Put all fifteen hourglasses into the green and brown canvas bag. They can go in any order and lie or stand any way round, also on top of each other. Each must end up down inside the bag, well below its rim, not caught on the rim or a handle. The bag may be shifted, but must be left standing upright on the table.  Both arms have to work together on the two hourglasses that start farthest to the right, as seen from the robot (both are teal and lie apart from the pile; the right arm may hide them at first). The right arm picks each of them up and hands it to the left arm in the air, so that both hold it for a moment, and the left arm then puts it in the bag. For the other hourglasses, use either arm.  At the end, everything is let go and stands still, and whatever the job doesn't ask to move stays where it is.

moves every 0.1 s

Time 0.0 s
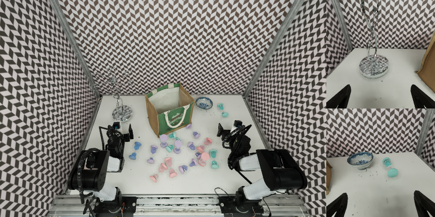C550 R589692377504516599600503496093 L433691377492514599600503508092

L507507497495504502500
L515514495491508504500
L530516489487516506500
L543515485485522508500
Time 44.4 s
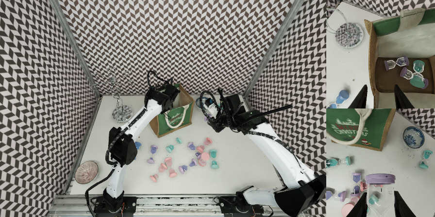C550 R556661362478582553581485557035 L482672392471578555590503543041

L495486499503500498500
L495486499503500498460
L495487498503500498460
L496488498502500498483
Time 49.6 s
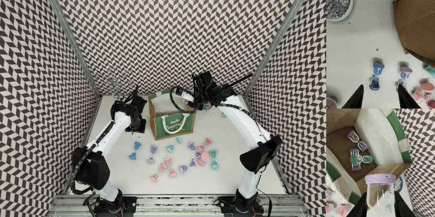C550 R530652390471578555526451583035 L458685361498598521599504489053

R479493519509483489490 L488560468479517499506
R483492515508486491490 L490554472481514498500
R488493509506490494490 L495540479486510498500
R491494505504493496490 L497529482489508497500
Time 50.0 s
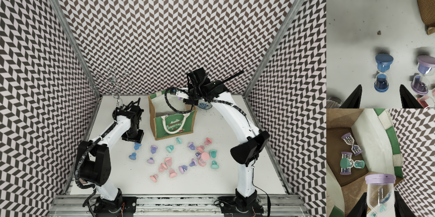C550 R525651396470576557511443582035 L453700354496600503598504479058

R495496500502496497490 L501516488494506497500
R497495499501498498490 L502510491496504496500
R498496498 L502508491496503497500
R499496498 L502507491496502497500
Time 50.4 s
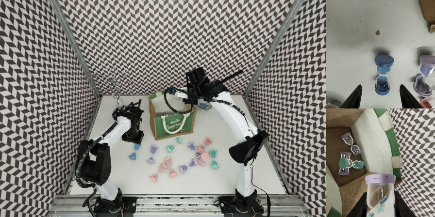C550 R524651396470576558509442581035 L453702354497600503597504476058

R499497498 L502507490495502497500
R499497498 L502507490495502497500
R498497498 L502506491496501497500
R499499499 L501504493497501498500
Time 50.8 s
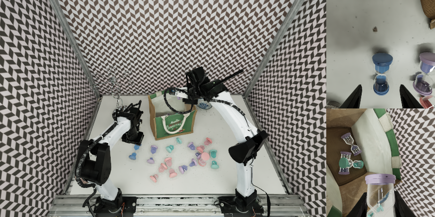C550 R524650396470576558508442581035 L453703352499600501597501475058

L501502496
hold
hold
hold
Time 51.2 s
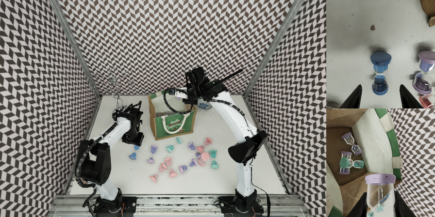C550 R523650396470576557508442581035 L454703352500600500597500474058

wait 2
R494507502499497500490 L500504502501500500500
R487515504497495500490 L501508505502500499500
R476533511495492499490 L501518505
R466547516492489500490 L501526507503501499500
R467557516490489500490 L501530505
